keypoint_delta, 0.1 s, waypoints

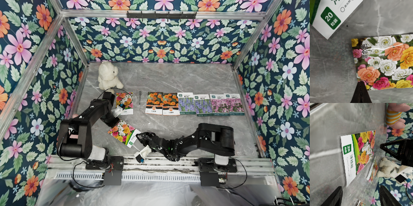R -79 890 279, -75 48 45, -42 -87 24, 55. L -246 905 371, 0 100 2, 79 1 -61, 0. Camera 948, 0 87 50, 100 0 0

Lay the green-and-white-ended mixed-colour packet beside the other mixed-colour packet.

R495505494502505499499497502 L501515501500500500500500500
